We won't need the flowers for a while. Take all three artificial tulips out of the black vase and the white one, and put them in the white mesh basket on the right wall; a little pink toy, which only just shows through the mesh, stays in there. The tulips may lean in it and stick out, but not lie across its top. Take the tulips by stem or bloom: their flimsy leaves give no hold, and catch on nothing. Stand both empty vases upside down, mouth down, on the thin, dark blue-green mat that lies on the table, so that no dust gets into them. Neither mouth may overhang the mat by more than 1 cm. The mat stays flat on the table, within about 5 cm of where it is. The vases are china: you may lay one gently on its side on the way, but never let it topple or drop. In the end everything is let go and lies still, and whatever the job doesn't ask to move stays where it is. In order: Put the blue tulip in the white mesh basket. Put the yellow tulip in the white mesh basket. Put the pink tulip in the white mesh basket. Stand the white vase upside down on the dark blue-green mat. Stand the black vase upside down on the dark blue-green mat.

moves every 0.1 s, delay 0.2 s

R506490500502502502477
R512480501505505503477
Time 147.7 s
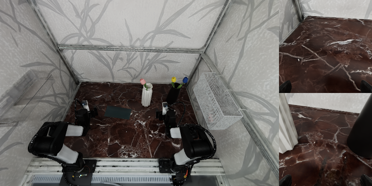C550 R554698371496540592599490509093 L400696372473535590596507526094

R520461502509508506487
R528445503513512509500
R532437503515513511500
R533436504515514511500
R534437506515515511500
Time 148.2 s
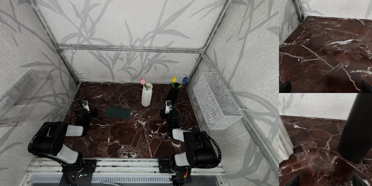C550 R561685371502530595600495500071 L400696372473535590596507526094

R535435506515515512500
R536434505516515512500
R536433504516515512500
R535433503516515512500
R535433502516515512500
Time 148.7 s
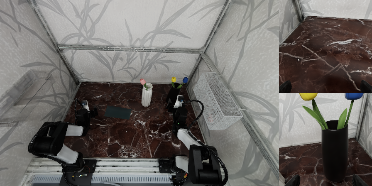C550 R573663373516513598598509483071 L400696372473535590596507526094

R525451500512511509500
R516469499508507506500
R508485498504504503500
R506488498503503502500
R505487498503503502500
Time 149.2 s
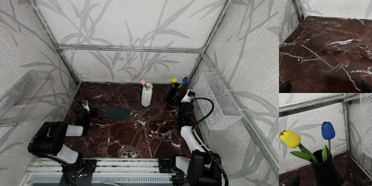C550 R581650374526505596594519473071 L400696372473535590596507526094

R505486498504502501500
R504485499504502501500
R502486499504501500500
R501490499
R500496499
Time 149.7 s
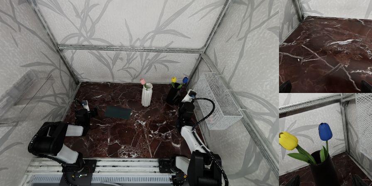C550 R582648374528503596594521472071 L400696372473535590596507526094

hold
hold
hold
R503500512
R505498524
R508497537
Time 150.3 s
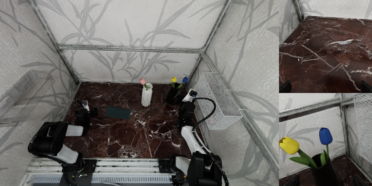C550 R582646374529502596593521472071 L400696372473535590596507526094

R508499544499499499500
R508499543
R508499542
R506499539500498498500
R505501536500498498500
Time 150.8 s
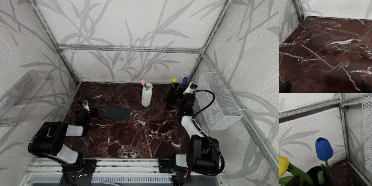C550 R588645389531503595593521469071 L400696372473535590596507526094

R503503531500497498500
R501504521500497498500
R500505517499497498500
R500505516499498498500
R500505517499498498500
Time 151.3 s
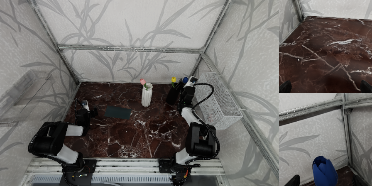C550 R590644399531502595593521469071 L400696372473535590596507526094

R500508516499498498500
R500510514498498498500
R500509514498498498500
R500507514499498498500
R499507513498498498500
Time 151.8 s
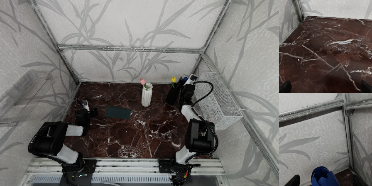C550 R592643404531501595593522469071 L400696372473535590596507526094

R498509510498497498500
R498510508498497498500
R498511506497497498495
R498511506497498499495
R497510506498498499490
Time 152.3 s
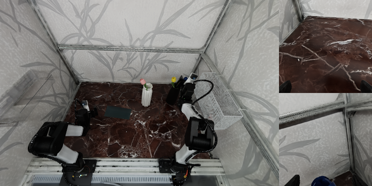C550 R592643406531501595593522470069 L400696372473535590596507526094

R497511506497498499490
R497510505497498499490
R497506503499498499490
R498501501500499499490
R499500500500500499490
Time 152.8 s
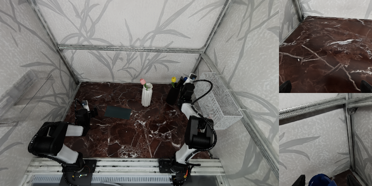C550 R592645407529503596593520471052 L400696372473535590596507526094

R499500500500500500490
R499500500500500500490
R500500500500500500490
R500500500500500500490
R500500500500500500490
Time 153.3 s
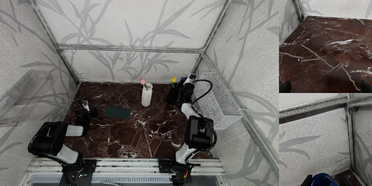C550 R592645407529503596594520471034 L400696372473535590596507526094

R500500500500500500490
R500500500500500500490
R500500500500500500490
R500500500500500500490
R500500500500500501495
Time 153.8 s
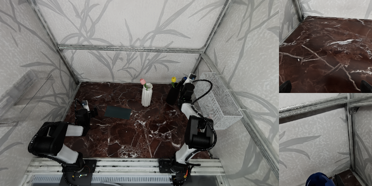C550 R592645407529503596594519471023 L400696372473535590596507526094

R500500500500500501495
R500500500500500500495
R499500500500500500505
R500500500
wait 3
R498486498501500498500
R497472497501500496500
R495450494502501492500
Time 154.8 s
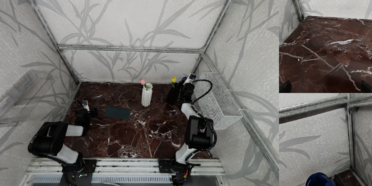C550 R592645407529503596594519471023 L400696372473535590596507526094

R493431490503501489500
R490418484504501488500
R487413481504501487500
R485417481503502488500
R486426483500503488500
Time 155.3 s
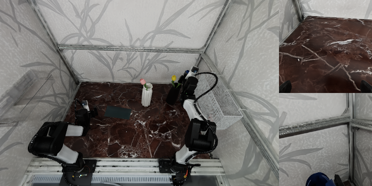C550 R590622407528494596596511473023 L400696372473535590596507526094

R486433484498503489500
R486436484497504490500
R484437482496504489500
R482441483496504488500
R476462484494504483500
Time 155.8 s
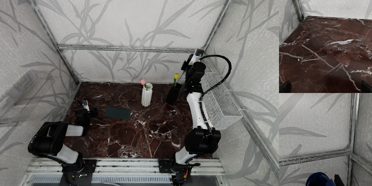C550 R583587402528483595596500472023 L400696372473535590596507526094

R472486486491504479500
R467506488489504475500
R466503482491504473500
R467493473495504472500
R468484466498504472500
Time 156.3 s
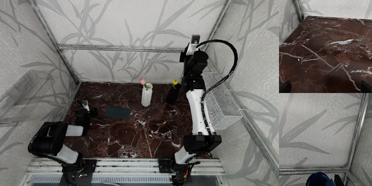C550 R570574398523480595593476473023 L400696372473535590596507526094

R469480463500503472500
R469481465501503472500
R470483468500503472500
R470485470500504472500
R493484469502507476500
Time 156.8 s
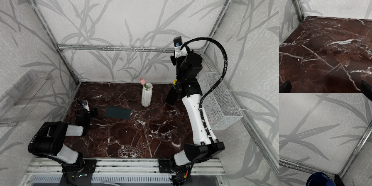C550 R554567388513474596581446474023 L400696372473535590596507526094

R516481467504509480500
R525484471504509486500
R534486477504508493500
R537492484504506499500
R543497490504506502500
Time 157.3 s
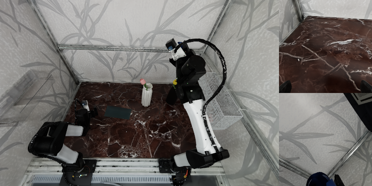C550 R555559378514468594565431467023 L400696372473535590596507526094

R530500493503503502500
R528500492503501505500
R531500490504501507500
R538500489504502509500
R539508491503502512500
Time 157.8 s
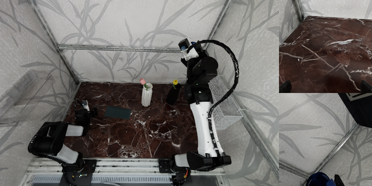C550 R571560378522467592563433460023 L400696372473535590596507526094

R534515495502500515500
R526519497501498515500
R526523500500498515500
R526525501500499515500
R523523500500500514500
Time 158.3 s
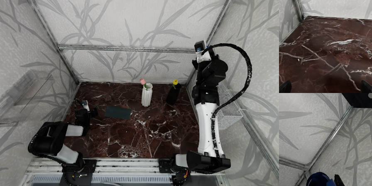C550 R586567378532471590570443457023 L400696372473535590596507526094

R520526502499501512500
R518529504499501511500
R517529505498502509500
R517533508497503507500
R515532509498504505500
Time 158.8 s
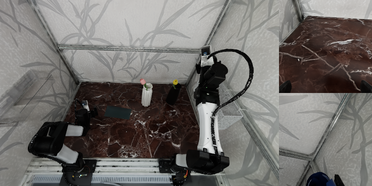C550 R595579381538480590576451457023 L400696372473535590596507526094

R514534511497505504500
R512527508498504503500
R512522507498504503500
R512518504499504503500
R512518504499505503500
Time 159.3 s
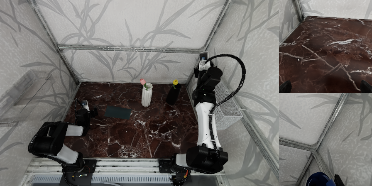C550 R598589385540486590577452458023 L400696372473535590596507526094

R511520504499505503500
R511520504498505503500
R510518503499504502500
R509517503499503502500
R509518504498503503500
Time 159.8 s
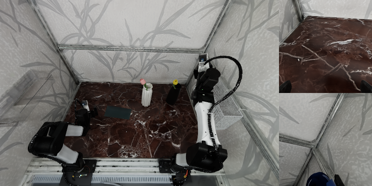C550 R601593386543487589576452456023 L400696372473535590596507526094

R508518504498503503500
R507516503498503503500
R506514502499502502500
R505513501499502502500
R505512501499502502500
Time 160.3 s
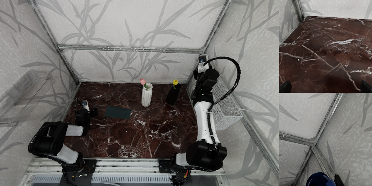C550 R602595387545488589576452456023 L400696372473535590596507526094

R504512501498502502500
R504511501498502502500
R504511501
R503509501
R501506501
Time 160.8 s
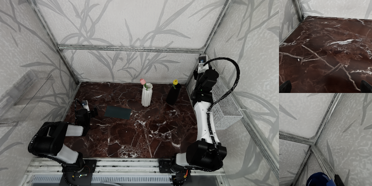C550 R603596387546488588575453454023 L400696372473535590596507526094

R499503501
R499502501
R499502501
hold
R499502501
hold
R500501500500500500540
R500501500500500500540
